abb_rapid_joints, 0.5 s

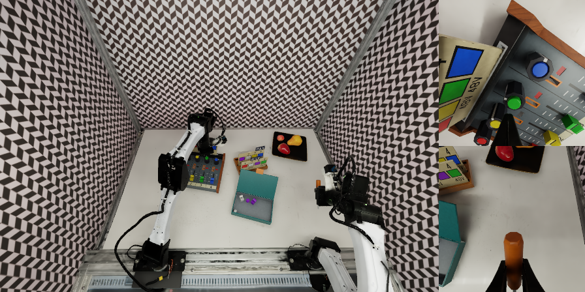R joints -17 39 43 -53 -12 -14, 214 -333 184, 65 0 -76, 0 -100 0, 15. L joints -20 140 139 -83 -1 49, 464 139 105, 9 -2 -100, -93 -35 -8, 0. Camera -123 71 879, 64 0 -77, -1 -100 0
T_ROB_R: MoveAbsJ [-17.1,39.4,43.2,-53.1,-11.9,-13.6], vmax, fine, tool0;
T_ROB_R: g_MoveTo 15.2;
T_ROB_L: MoveAbsJ [-19.7,140.0,139.3,-83.2,-1.4,49.2], vmax, fine, tool0;
T_ROB_L: g_MoveTo 0.0;

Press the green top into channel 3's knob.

T_ROB_R: g_MoveTo 0.0;
T_ROB_L: MoveAbsJ [-20.0,139.5,132.4,-78.9,-1.1,49.1], vmax, fine, tool0;
